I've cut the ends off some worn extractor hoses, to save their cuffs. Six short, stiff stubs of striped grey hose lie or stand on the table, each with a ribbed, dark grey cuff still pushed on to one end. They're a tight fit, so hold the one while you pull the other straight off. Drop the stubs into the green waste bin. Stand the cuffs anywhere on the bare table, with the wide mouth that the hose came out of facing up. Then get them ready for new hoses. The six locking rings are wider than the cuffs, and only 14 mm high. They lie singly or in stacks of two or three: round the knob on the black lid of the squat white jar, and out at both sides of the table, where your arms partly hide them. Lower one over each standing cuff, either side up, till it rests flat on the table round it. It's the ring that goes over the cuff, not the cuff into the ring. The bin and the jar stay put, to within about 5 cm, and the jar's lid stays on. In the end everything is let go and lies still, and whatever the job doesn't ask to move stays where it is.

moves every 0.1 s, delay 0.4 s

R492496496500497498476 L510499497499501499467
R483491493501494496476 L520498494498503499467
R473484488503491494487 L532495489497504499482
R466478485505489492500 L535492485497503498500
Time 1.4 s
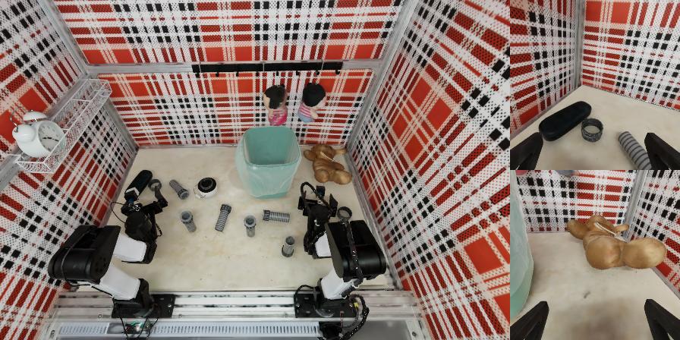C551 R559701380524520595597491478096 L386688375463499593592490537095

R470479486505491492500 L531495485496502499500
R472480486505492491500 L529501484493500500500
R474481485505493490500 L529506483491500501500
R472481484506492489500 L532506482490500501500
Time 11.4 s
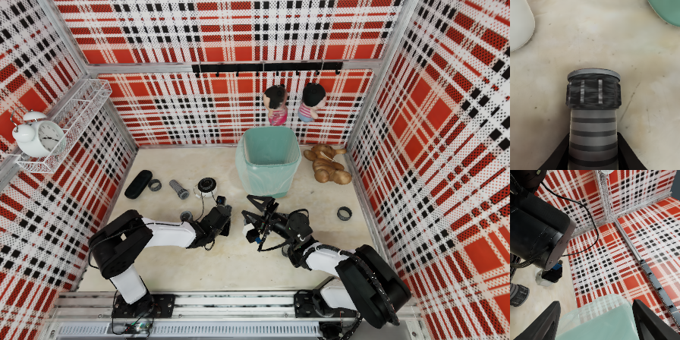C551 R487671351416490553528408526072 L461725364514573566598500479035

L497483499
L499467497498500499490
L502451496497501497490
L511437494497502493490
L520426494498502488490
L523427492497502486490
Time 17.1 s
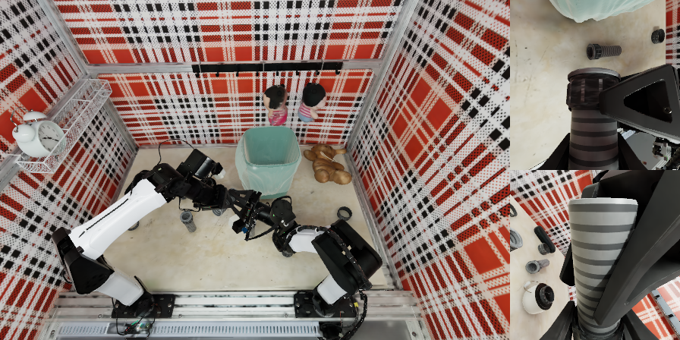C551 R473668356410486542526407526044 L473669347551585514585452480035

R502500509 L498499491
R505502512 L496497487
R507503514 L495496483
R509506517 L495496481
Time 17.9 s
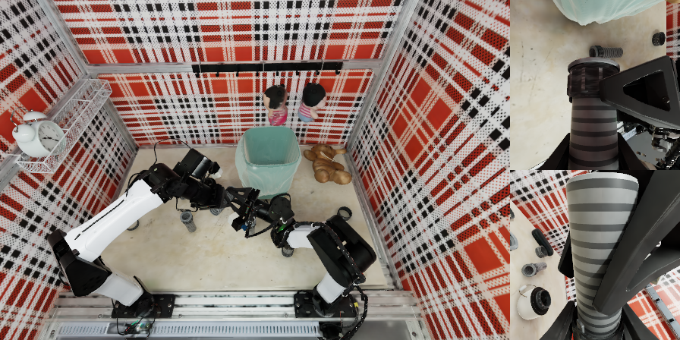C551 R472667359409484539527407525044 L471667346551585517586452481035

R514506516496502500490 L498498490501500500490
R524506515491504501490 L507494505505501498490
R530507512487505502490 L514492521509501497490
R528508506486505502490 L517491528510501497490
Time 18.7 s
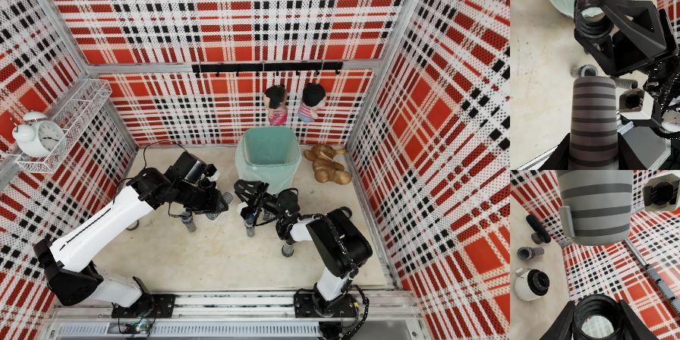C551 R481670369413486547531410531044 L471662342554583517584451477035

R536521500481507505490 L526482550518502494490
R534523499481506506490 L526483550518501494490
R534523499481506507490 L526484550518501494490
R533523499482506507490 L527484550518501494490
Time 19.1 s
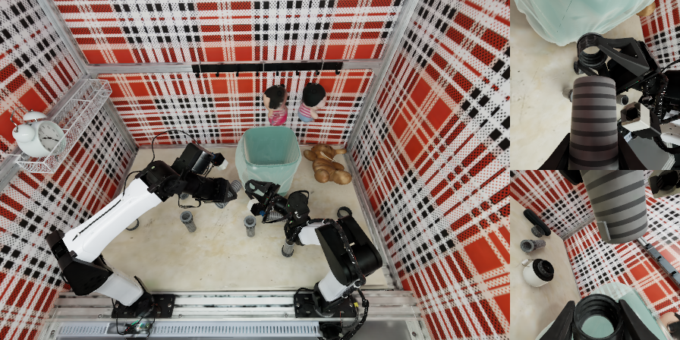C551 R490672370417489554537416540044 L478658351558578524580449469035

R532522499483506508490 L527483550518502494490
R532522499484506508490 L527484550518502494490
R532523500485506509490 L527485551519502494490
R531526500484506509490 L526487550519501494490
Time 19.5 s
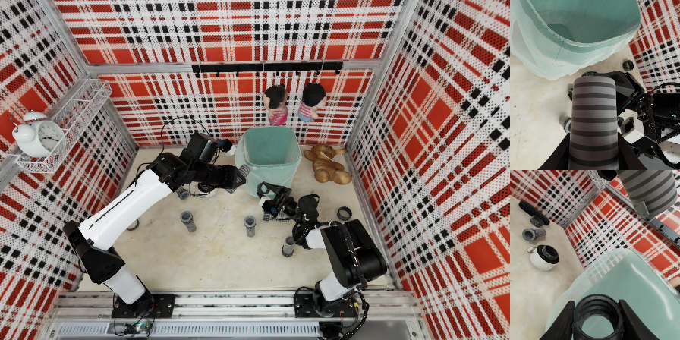C551 R501678372422495563546427550044 L485654363563570532576450460035

R530530501483506509490 L527489550519501493490
R530529501484506509490 L527490551519502493490
R529527501485506509490 L527490551519502492490
R529528500485506509490 L528492551519502492490
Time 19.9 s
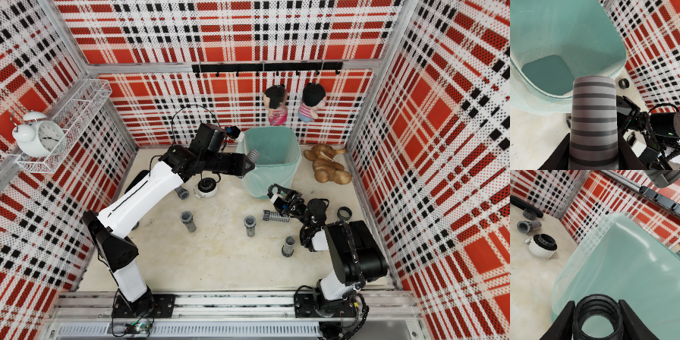C551 R513685374429499570557440557044 L493650377568561541572453449035

R529527500484506510490 L529494550519503492490
R528527500484505509490 L529495548518503492490
R530528501483506510490 L527498545517503492490
R532530502483506511490 L524500541517503492490
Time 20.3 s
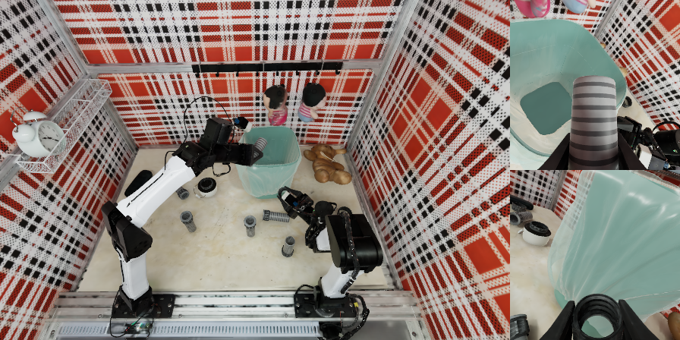C551 R522691376434503575565452559044 L499649388571552547569456443035

R527527502484505510490 L520499533514503493490
R527526504484506510490 L517497528513502494490
R528524505484506510490 L514494524512502494490
R526524503484505509490 L511494519511501495490
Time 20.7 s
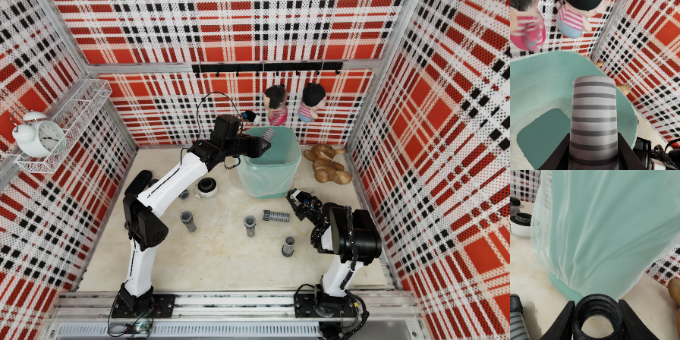C551 R534700379441510580575470559044 L508650402576541551565461435035

R526529502483505510490 L508496515508501496528
R523530500482504511490 L506498511506500497528
R516535499485503509490 L505500510505500497525
R509537496488502507490 L504502509504500498500
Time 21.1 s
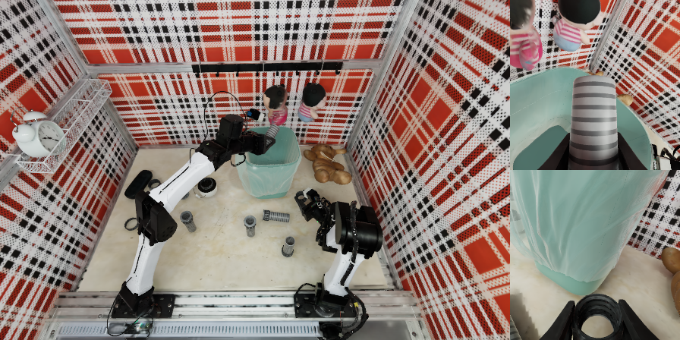C551 R542704382446514583581482555044 L511651407578535553563464431035

R501533494492500505490 L498503501504502500511
R500524494496499503490 L492503493504505502511
R499510496 L482501482504507504505
R499504497 L474487470505509503500
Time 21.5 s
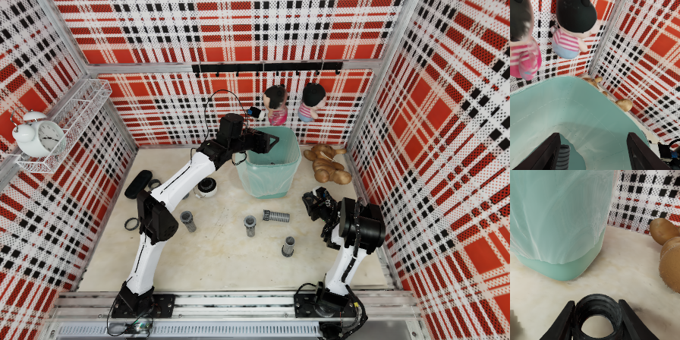C551 R550712384450521584586495551044 L512649409579531553562466429062

R499502497 L473469467508509500500
R499503496500499500525 L472464465510509499500
R499504495500499500525 L471471465511509500500
R499505495499499500523 L470485463509510501500
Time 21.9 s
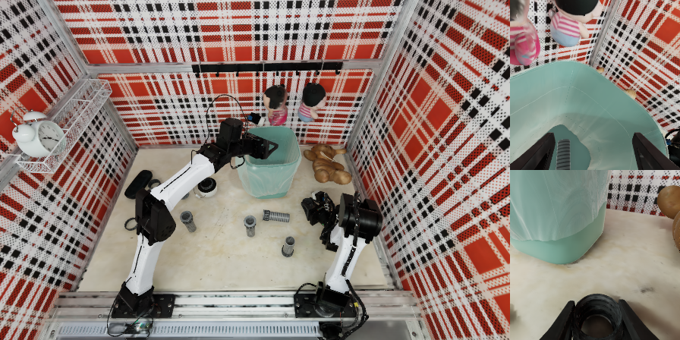C551 R550720383450524583586501551044 L510657406579537549560467427072

R499506495 L482492473506508501500
R499506494 L484497472507509501500
R499505495 L483500469507510501500
R499505495 L478506463506511501500
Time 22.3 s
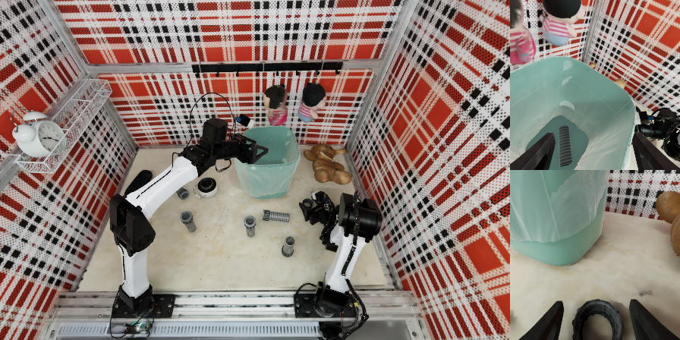C551 R550719384450522584586499551067 L500649396583535544554472421072

R500497494 L477503463509512500500
R502489493 L479503462511513499500
R502484494 L484502468510512499500
R503468493501500500495 L485508469510513499500
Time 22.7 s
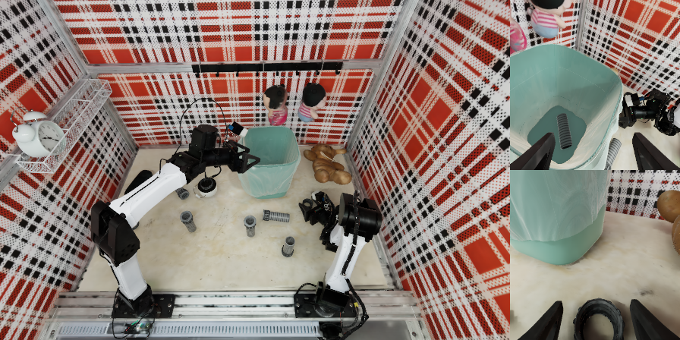C551 R550720383450523583586500552068 L494652387585537538548476416072

R503461490500499500495 L485512469510513499500
R502469490 L488511474509511499500
R497473483496499501500 L489509475509511499500
R491481474492498502500 L490507477510511498500
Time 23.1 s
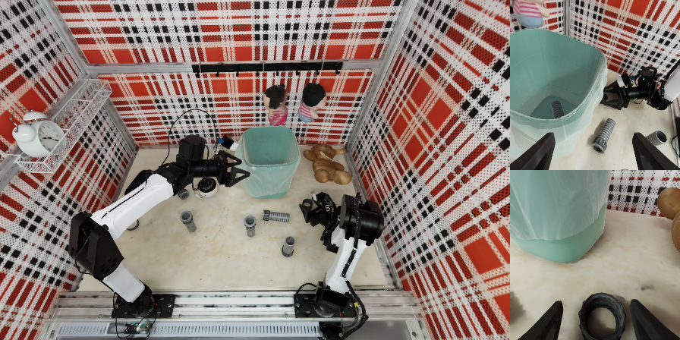C551 R550718381450524583586501552067 L487655376588537530539481410072

R490484472491498502500 L490508478509510498500
R489481470493499501500 L489511477508511498500
R487486467491499501500 L489512477509512498500
R487493469490499501500 L491510480508510498500
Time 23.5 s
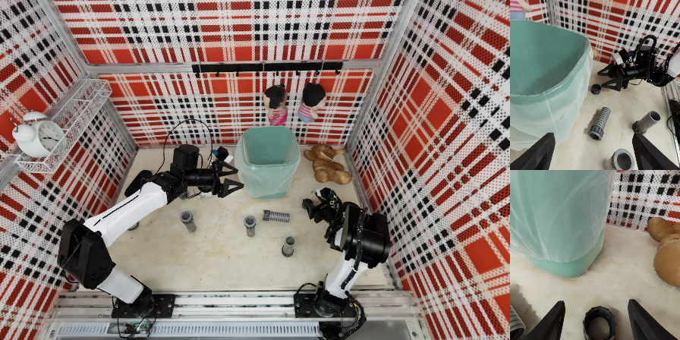C551 R550705377449523583585501552063 L482661368591536522529487405072

R486493468490500500500 L490510479508511498500
R484496465488500499500 L490510478509512498500
R487500471489501500500 L492507482507510498500
R486501469488502498500 L491509481507510498500
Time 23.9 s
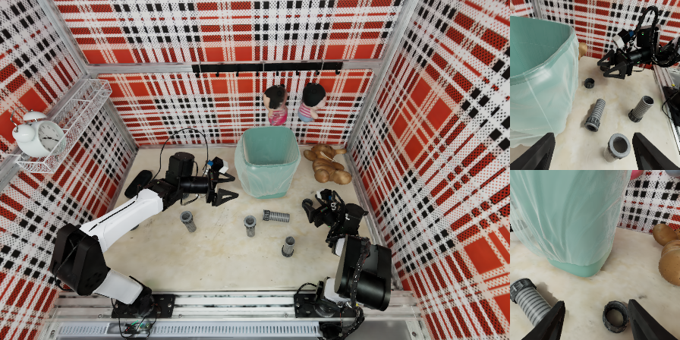C551 R548696370448524582585500553063 L479666363592535517521491403072

R485506466485503498500 L491511479507511497500
R483502459484504495500 L488515477507512497500
R483498456483504493500 L488515477507513497500
R486502455478505491500 L489511478508514497500
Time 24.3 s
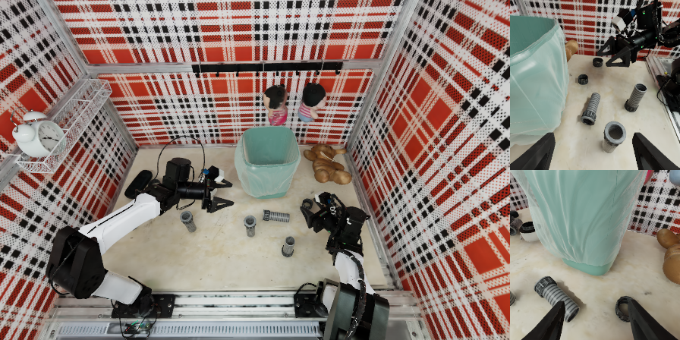C551 R544690361448527581584500554063 L476669359594534511512497401072

R490504453475506489500 L490511477507514497500
R498510465479507491500 L493510480504511498500
R502513464477507490500 L495512479502511498500
R503512463476508488500 L496514478502512497500
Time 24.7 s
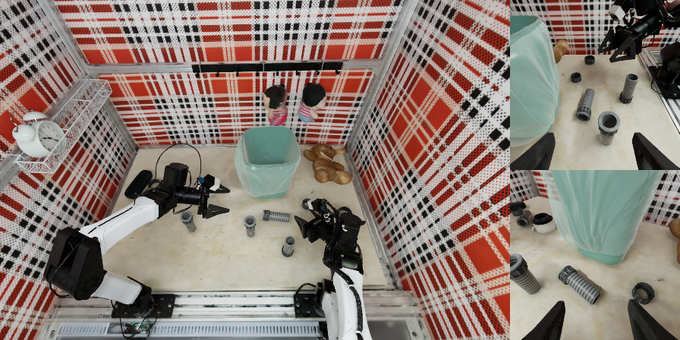C551 R536686349450538578584501554063 L473674354595531503502505400072

R501503460477505486500 L501514481500510497500
R503500461478505485500 L506515484498508498500
R510505464477507484500 L510515488496505499500
R511508467478507483500 L511513490497504499500
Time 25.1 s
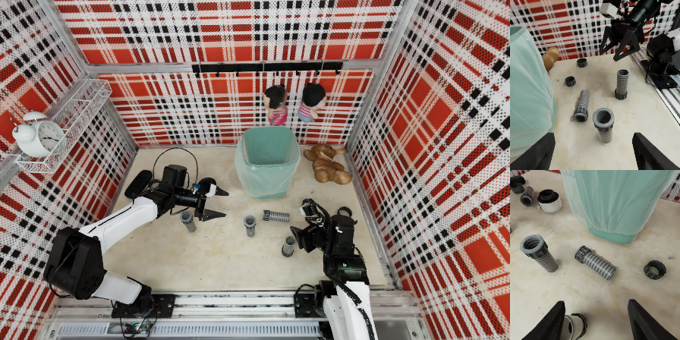C551 R533688340454555570585503553063 L472674351596529497493513401072

R513506475483507486500 L509511491497503500500
R513508484488507488500 L507510493496502500500
R512508491492507490500 L506511495495501501500
R508507494494505492500 L506512495495501501500
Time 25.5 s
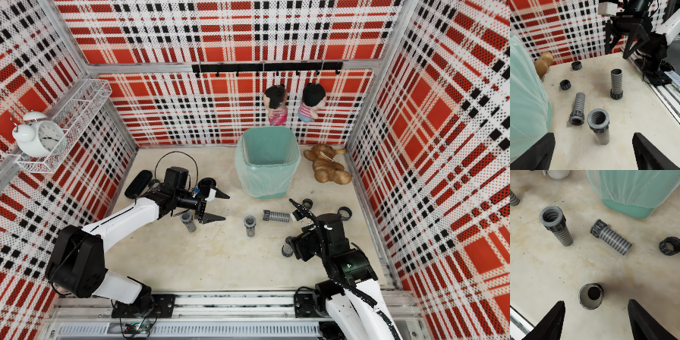C551 R529687329460574555583504556063 L473676349596528493488516402072

R505504498498504495500 L504512495495500501500
R505502501500504497500 L502512495495500501500
R504502503502504498500 L501511495495500502500
R503504504502503498500 L501511495495500502500
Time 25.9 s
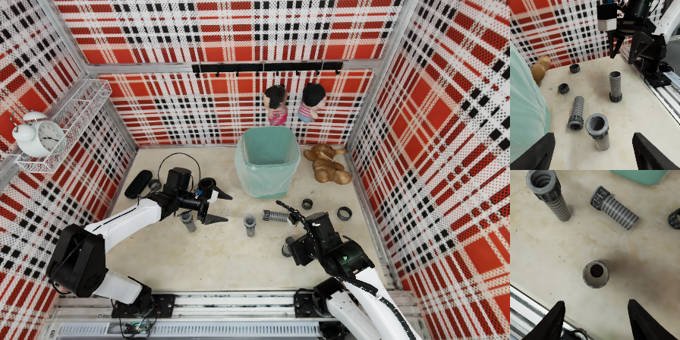C551 R530691324470585543584503553063 L475676348596527491486518403072

R502505504502502498500 L501510495495500502500
R502503503 L501510496495500502500
R502500502 L500508498497500501500
R503499501 L500505499
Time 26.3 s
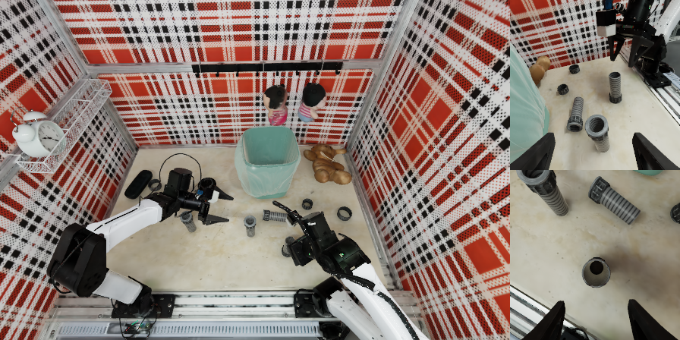C551 R530693324473587542586502552063 L475676348596526491486517402072

R503499501 L500502500
R503499500
R503499500
R502498500
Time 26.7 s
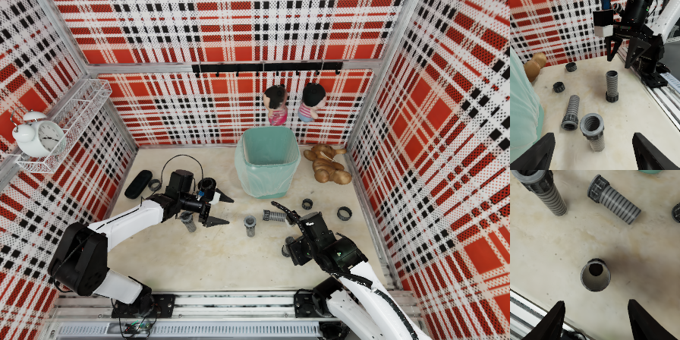C551 R529694325473587542586501552063 L475679347596527490486513402072

R502499500
hold
hold
hold
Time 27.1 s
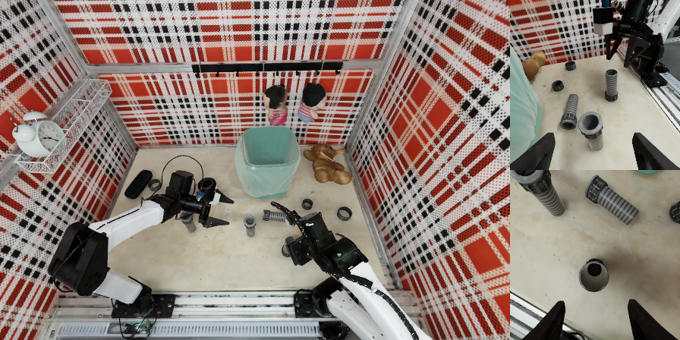C551 R530694325475587543586500551063 L475679347596527490486512402072

R498509501
R496517503499499500500
R493529506
R490533510501498501500
R488529514502498502500
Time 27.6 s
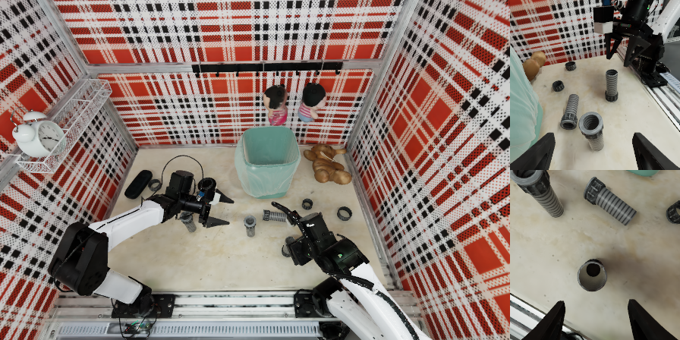C551 R530694325475586544586499550063 L475679347596527490486513402072

R487522517503499502500
R487512518504499503500
R489508516504499503500
R491503512503499503500
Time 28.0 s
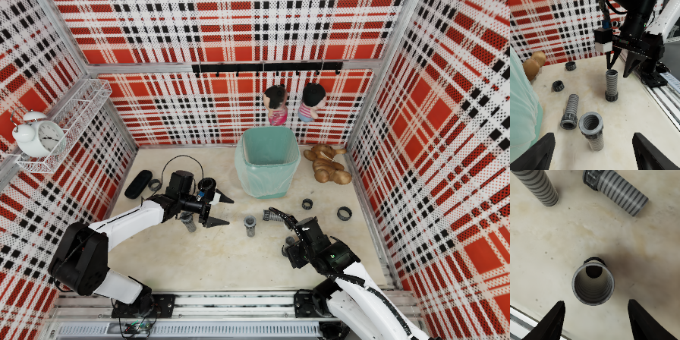C551 R530706325477589540586499551063 L475679347596527490486513402072

R493502509503499502500
R495500506
R497500503
R497500502500499501460
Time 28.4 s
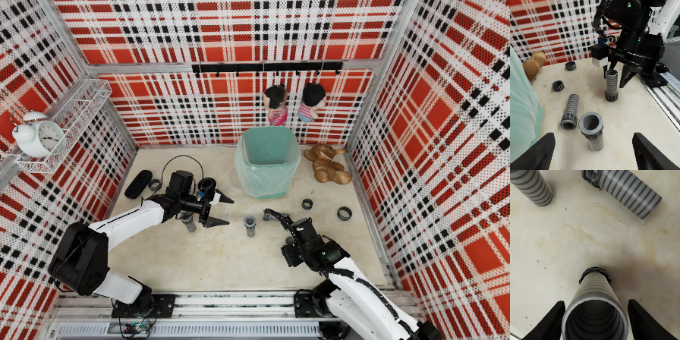C551 R527710329476588541586499551063 L475679347596527490486513402072

R498500502500499501460
R498500501500499501460
R498500501500499500466
R498500500500499500466
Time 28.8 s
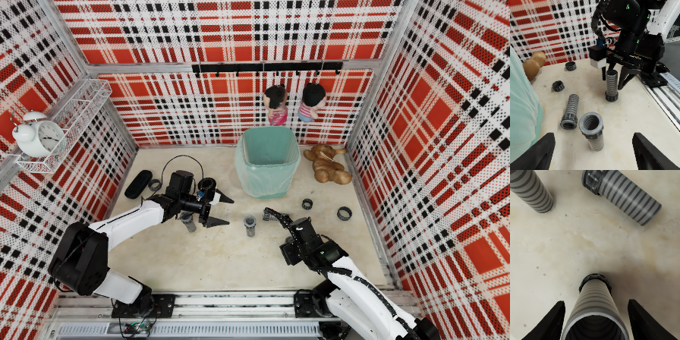C551 R526711330475587543586499551054 L475679347596527490486513402072

R499500501500499500466
hold
hold
R500490499
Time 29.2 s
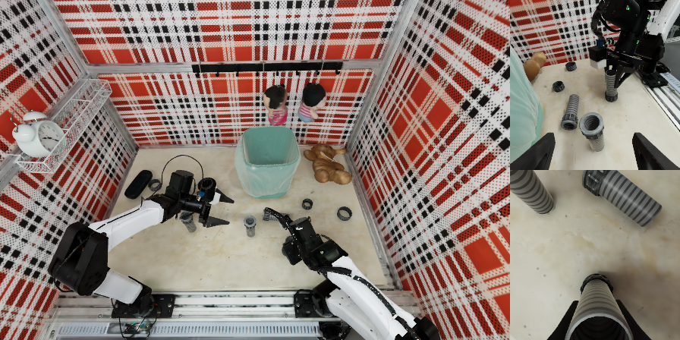C551 R526711331475586543586500551035 L476679347596527490486513402072

R500481499
R493467502501499501490
R486455505502497502490
R477453508503497503490
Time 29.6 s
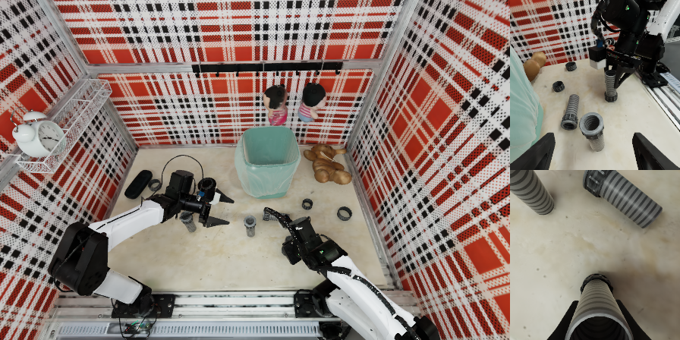C551 R526711331474586543585499552035 L476679347596527490486513402072

R473457508502497503490
R473462507502498502490
R475463508502499502490
R478465508503500502490
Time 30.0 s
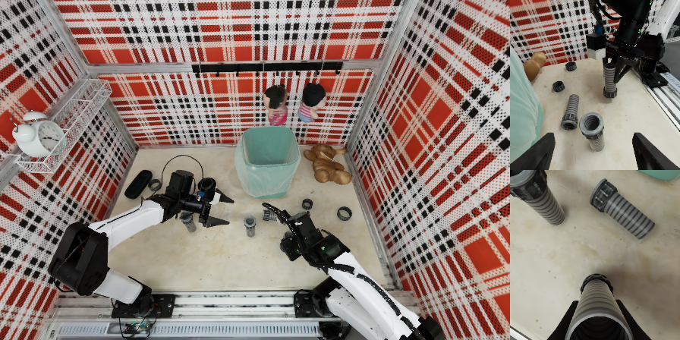C551 R522699332471585544583500556035 L476679347596527490486513402072

R480463509504500503490
R481466508504500503490
R482469509504499502490
R483472508504498503490
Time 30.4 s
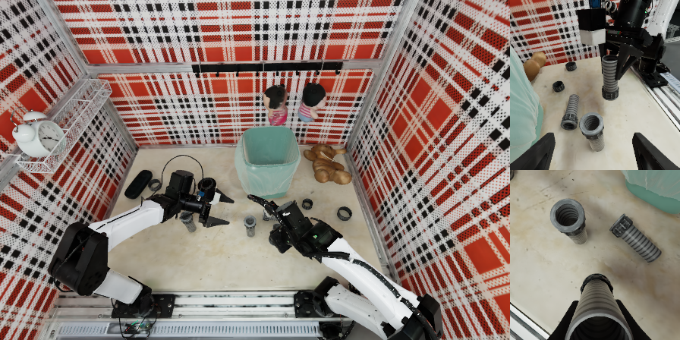C551 R513691334467584542579501561035 L476679347596527490486513402072

R483473508504498503490
R483475508505497503490
R482476509505496503490
R482479509505496504490
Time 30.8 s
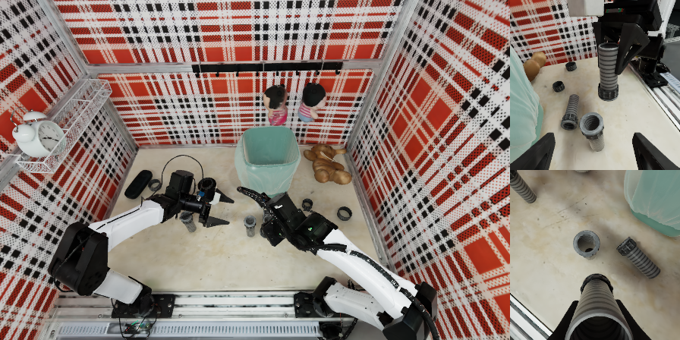C551 R505682337463582544577501564035 L476679347596527490486513402072

R481479510506496505490
R480480510507495506490
R479479511507495506490
R483481509506496505490
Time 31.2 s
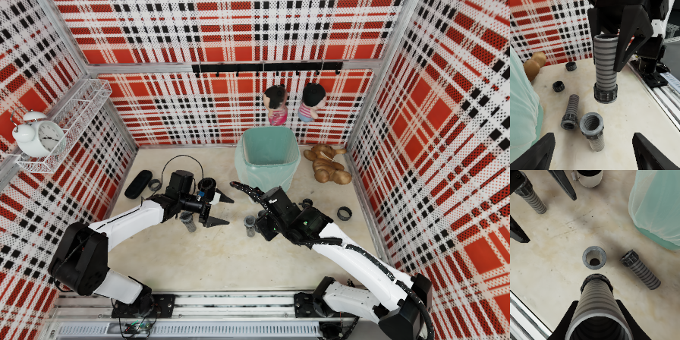C551 R500677339460580544575501566035 L476679347596527490486513402072

R483481508506496505490
R484482507506496506490
R486483507505497506490
R486483507505497506490
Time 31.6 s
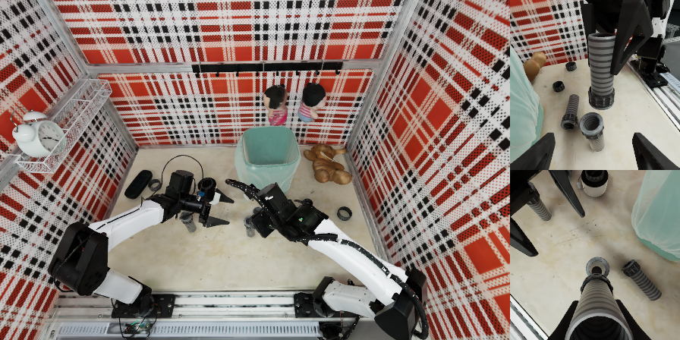C551 R496676341457578545572500569035 L476679347596527490486513402072

R486483507505497505490
R486482507505497505490
R486481507505497505490
R487481506504497505490
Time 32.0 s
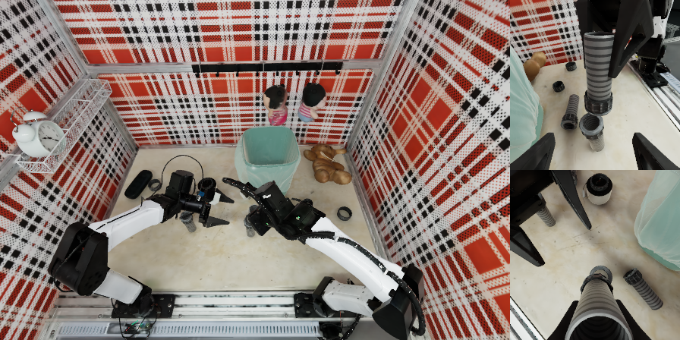C551 R493674342454576546570500571035 L476679347596527490486513402072

R489482504504498505490
R491484503504499504490
R493485503503499504490
R494486503503499504490
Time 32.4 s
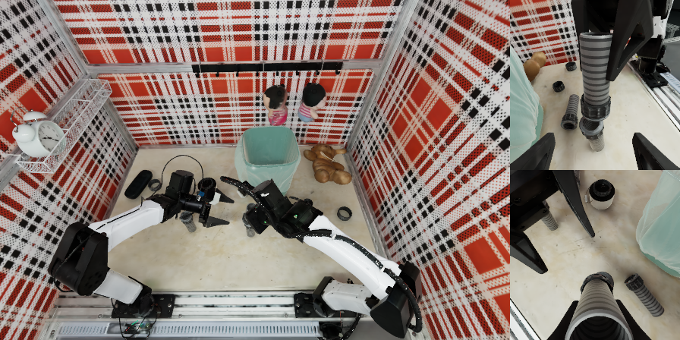C551 R491674344452575546569499572035 L476679347596527490486513402072

R494486504503500504490
R495486504503500504490
R495488504503500503490
R497492502
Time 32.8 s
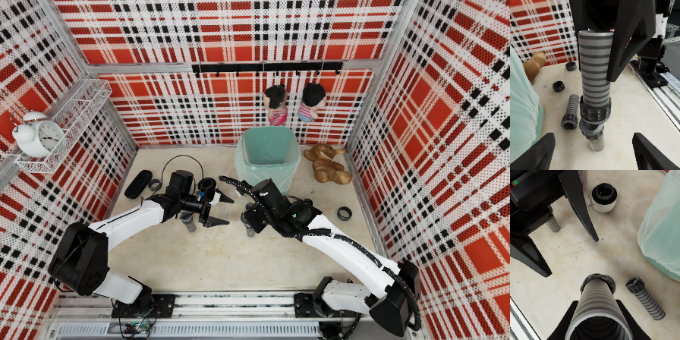C551 R490673344451575545568500573035 L476679347596527490486513402072

R498497501
hold
hold
hold
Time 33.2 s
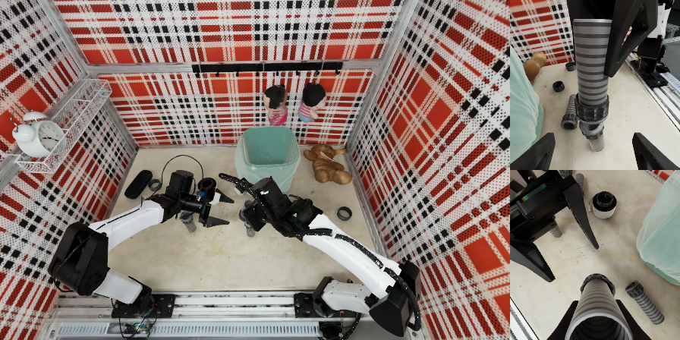C551 R489669345449572547568500574036 L476679347596527490486513402072

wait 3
L507502499
L514503499
L524506499
L529508500
L527507502
L524506504500496501500
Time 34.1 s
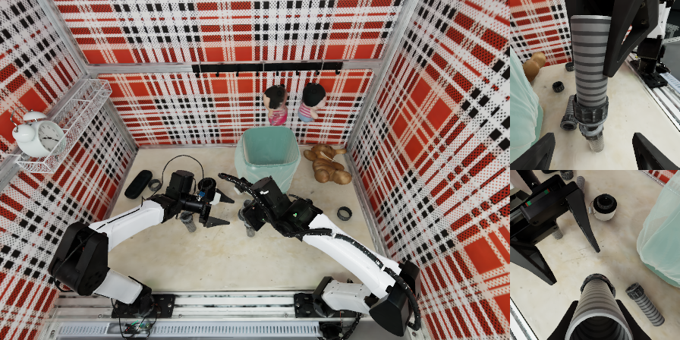C551 R489669345449572547568500574036 L477679346596527489485513402072

L518501505500496500500
L514498505501496500500
L509495506501497500460
L506495506502497499460
